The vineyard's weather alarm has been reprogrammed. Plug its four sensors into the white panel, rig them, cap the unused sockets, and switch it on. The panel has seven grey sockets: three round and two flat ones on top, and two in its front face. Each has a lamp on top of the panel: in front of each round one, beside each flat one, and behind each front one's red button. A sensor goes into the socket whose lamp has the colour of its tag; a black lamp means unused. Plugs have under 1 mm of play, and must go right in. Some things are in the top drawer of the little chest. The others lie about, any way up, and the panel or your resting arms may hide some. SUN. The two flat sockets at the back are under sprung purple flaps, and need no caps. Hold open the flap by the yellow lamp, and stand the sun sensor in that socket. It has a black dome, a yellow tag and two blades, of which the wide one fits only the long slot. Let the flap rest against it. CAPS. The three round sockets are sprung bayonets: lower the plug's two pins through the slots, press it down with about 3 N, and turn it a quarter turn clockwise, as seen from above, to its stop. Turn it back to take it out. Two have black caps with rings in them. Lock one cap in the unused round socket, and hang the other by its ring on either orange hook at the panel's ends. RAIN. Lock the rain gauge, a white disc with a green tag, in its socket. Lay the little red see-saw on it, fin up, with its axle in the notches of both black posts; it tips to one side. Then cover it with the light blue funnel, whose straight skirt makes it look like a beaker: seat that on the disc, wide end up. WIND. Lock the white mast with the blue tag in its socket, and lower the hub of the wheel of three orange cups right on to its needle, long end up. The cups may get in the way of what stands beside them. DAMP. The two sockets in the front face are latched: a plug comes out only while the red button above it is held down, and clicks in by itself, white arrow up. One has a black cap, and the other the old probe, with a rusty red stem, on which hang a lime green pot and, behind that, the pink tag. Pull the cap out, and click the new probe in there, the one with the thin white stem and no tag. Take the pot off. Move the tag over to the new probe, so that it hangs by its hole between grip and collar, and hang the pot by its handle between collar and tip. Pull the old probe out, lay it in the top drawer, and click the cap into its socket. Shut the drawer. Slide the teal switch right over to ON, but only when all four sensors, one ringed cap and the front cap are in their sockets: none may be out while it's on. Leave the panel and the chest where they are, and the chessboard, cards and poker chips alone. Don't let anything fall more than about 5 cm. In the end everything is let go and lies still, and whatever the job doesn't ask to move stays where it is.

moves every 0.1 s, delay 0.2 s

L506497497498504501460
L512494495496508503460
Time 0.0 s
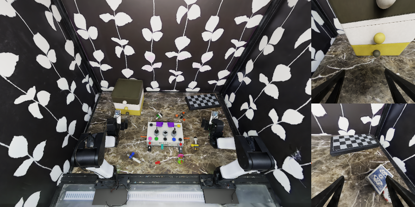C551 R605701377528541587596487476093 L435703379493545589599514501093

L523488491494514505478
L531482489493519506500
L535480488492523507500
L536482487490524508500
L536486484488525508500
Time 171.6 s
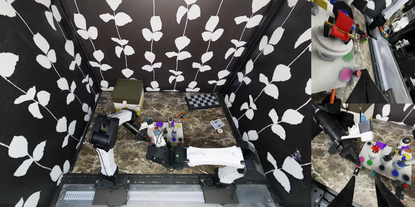C551 R502680322474565571594500535043 L494695331577546455494436424000

R491513496505519504500 L500498498
R486519494504519503500 L499499498
R491517495504515502500 L499499498
R495513497505514501500 L499499498
R497506498506513502500 L499499499
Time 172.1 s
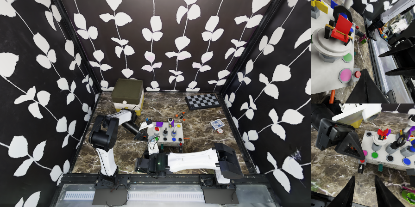C551 R496691318488567573599500517043 L494695331578543456492436424000

R493504498506511502500
R495506498506509501500
R497504499506508500500
R497501501507506500500
R497500501507505500500
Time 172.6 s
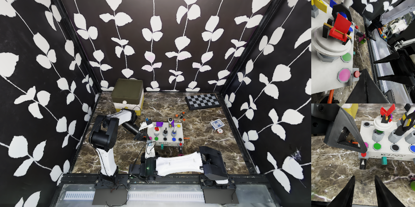C551 R494698315497569573600500504043 L494694331578543455493435425000

R498500501507504500500
R497500501506504500500
R496500501506504500500
R497498501506503500500
R498496502506502500500
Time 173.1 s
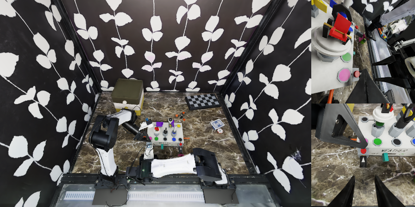C551 R493702314502569573600499498043 L494694331578543455493435425000

R499494502506501499500
R499493503506500499500
R498494502506500499500
R499495503506499499500
R499495503506499500500
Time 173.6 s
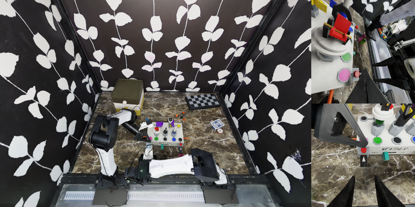C551 R493702314503569573600500496043 L494694331578543455493435425000

R499495503505500500500
R500497503504500500500
hold
hold
hold
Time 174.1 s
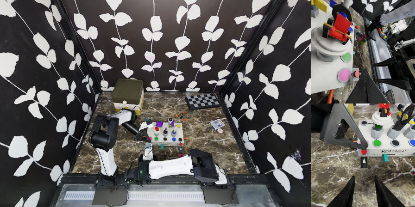C551 R492701314503565576600499496043 L494694331578543455493435425000

hold
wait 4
R500509507503500500500 L500507501502500500500
R500515513507501499500 L500513502
R501516515508501499500 L500515503
R500515517507501499500 L500516501
